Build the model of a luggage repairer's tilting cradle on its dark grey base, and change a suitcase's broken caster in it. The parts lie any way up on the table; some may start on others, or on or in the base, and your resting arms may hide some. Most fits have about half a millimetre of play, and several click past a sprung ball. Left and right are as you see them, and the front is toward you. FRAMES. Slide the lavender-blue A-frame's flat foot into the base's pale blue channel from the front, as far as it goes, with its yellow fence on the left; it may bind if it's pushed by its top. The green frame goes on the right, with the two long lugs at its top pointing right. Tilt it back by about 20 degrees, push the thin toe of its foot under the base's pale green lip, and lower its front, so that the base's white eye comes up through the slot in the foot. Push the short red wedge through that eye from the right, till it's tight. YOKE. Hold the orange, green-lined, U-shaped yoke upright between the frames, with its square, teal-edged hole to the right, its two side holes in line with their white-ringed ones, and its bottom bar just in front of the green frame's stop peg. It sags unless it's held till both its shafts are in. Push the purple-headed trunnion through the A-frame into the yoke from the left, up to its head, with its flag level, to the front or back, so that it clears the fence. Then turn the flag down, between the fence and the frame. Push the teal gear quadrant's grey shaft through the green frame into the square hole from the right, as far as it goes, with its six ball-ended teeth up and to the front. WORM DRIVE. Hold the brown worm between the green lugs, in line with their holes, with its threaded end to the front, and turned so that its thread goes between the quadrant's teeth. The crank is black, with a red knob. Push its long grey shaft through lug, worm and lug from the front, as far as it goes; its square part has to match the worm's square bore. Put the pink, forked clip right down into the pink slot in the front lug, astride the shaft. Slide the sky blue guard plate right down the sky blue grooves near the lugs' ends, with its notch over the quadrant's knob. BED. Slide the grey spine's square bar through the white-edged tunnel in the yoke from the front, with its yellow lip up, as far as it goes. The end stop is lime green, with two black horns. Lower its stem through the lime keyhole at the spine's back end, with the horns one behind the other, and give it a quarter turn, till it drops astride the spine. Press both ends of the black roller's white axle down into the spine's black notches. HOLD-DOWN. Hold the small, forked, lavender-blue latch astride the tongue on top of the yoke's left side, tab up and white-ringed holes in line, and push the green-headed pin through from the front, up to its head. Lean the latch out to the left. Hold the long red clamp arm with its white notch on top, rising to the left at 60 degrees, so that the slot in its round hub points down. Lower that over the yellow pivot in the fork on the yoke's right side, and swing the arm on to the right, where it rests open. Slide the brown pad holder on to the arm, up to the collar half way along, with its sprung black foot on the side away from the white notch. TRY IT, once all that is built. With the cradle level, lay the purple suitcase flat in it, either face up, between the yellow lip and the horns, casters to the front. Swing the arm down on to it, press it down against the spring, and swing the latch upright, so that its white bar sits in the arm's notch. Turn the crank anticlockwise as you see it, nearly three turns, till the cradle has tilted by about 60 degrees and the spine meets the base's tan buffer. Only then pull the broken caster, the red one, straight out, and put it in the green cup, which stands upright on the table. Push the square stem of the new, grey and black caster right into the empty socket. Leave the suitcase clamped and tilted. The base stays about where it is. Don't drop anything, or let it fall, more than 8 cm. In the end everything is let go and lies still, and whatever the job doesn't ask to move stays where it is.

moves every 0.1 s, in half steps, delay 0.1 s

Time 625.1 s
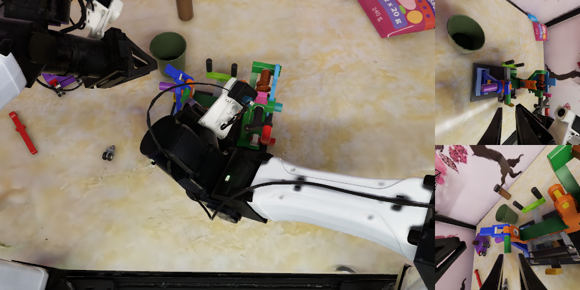C566 R494640330488543589567570475022 L477631340565568534574434489018

L502496500
hold
L502504500
L502506500
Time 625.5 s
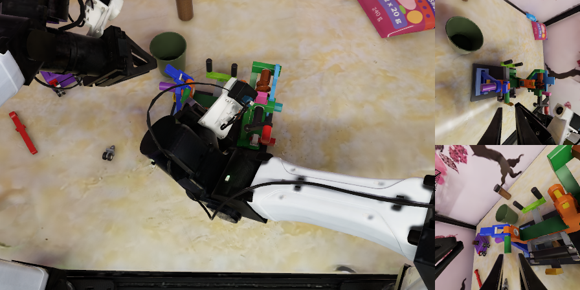C566 R494640330488543589567570475022 L477630339566567534574434487018

L500506502
L500504502
L500504502
L502504502
hold
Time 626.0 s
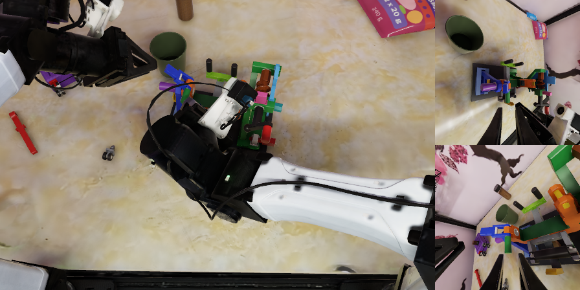C566 R494640330488543589567570475022 L477630339566568533574434487018

hold
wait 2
R507494507495496489500 L483512510499494506500
R514488512489490475500 L464522519496488513500
R523464521484482466500 L435540530493480521500
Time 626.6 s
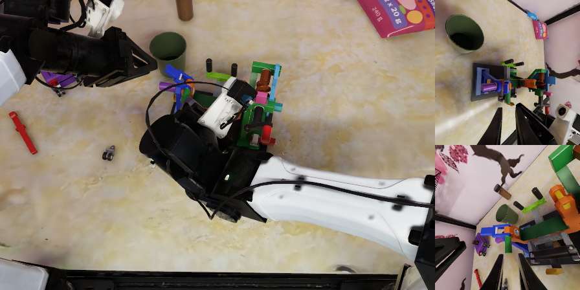C566 R494639330488544589568569475022 L476631340565568533575435488018

R536448528479478458500 L406554540489472528500
R553426523474470455500 L378568542484466534500
R564416514470462451500 L362576540481462539500
R587432499465448448500 L353578531479462541505
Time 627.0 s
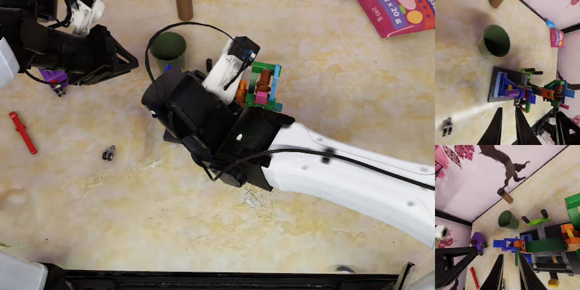C566 R498625336487551585579557478022 L464638346553576536581442502018

R603452489463436444500 L348578522477464543505
R619498485460424441500 L346576508475466542505
R619526483458416441500 L345574500473468542500
R613554467459404451500 L345572484469470540500
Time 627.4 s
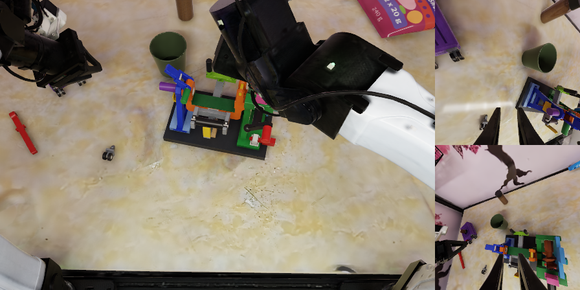C566 R516611341481564575593536492022 L442650351533588535588458523024

R603564452463396462500 L344570476467470541500
R595554425473388481500 L346566461465472539505
R589546406481382496500 L347564451462472537505
R577520389500382516500 L360558443462476533500
